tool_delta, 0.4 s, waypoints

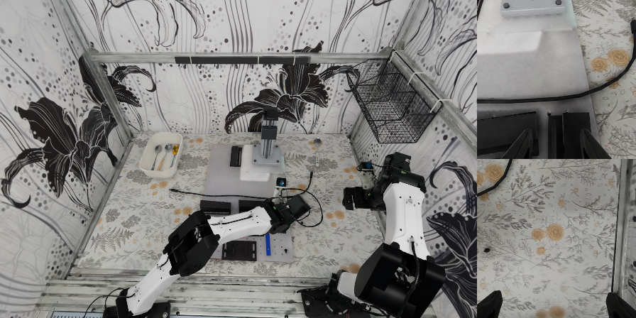R 387 695 398, 1 94 33, 100 0 -5, 91. L 132 798 461, 8 66 74, 99 2 -13, 45. Camera 869, -1 76 65, 100 2 0

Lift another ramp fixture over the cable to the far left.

R500500500500500500500 L497514477500503497501
